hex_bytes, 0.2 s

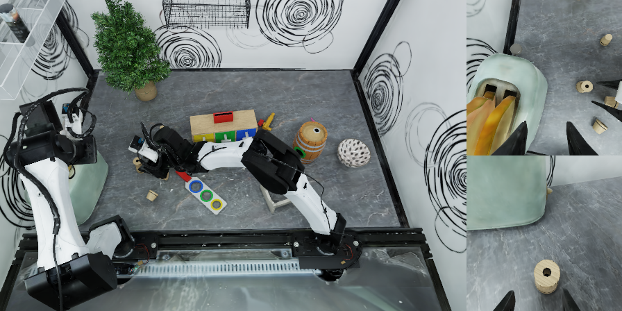R -281 814 449, -82 56 16, 21 3 98, 47. L -391 649 399, -17 86 48, 98 10 17, 39. Camera 881, 1 86 51, 100 -1 0

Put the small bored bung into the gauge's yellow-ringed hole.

7FC80180280080080081A800800800800800800933
